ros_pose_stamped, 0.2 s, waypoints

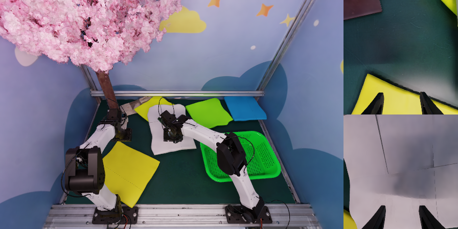R 369 50 75, 31 13 -94, 4 -99 -13, 50. L 371 307 83, 36 -7 -93, -3 -100 6, 52. Camera -120 54 879, 64 -1 -77, 0 -100 1
right_pose: {position: {x: 0.3690, y: 0.0504, z: 0.0752}, orientation: {x: -0.985, y: -0.012, z: -0.157, w: 0.065}}
right_gripper: {position: 0.0504}
left_pose: {position: {x: 0.3706, y: 0.3067, z: 0.0825}, orientation: {x: 0.982, y: -0.010, z: 0.186, w: 0.032}}
left_gripper: {position: 0.0523}

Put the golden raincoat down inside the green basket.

right_pose: {position: {x: 0.3046, y: 0.0816, z: 0.0901}, orientation: {x: -0.982, y: 0.095, z: -0.152, w: 0.067}}
right_gripper: {position: 0.0515}
left_pose: {position: {x: 0.3168, y: 0.3585, z: 0.0859}, orientation: {x: 0.974, y: -0.143, z: 0.164, w: 0.071}}
left_gripper: {position: 0.0524}
